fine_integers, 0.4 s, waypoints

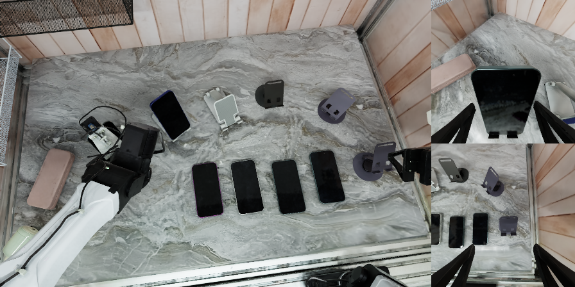R 264 -440 201, 51 2 -86, -2 -100 -3, 93. L 400 229 113, 59 44 -67, 59 -81 -1, 93. Camera 151 2 771, 33 -4 -94, -13 -99 -1
26425,-43972,20112,-30033,437,-8193,9293,39982,22871,11303,-25262,-8185,-11135,9331

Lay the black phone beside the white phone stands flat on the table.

26422,-43976,20110,-30034,434,-8193,9340,39988,22791,11170,-25321,-8167,-11090,8938
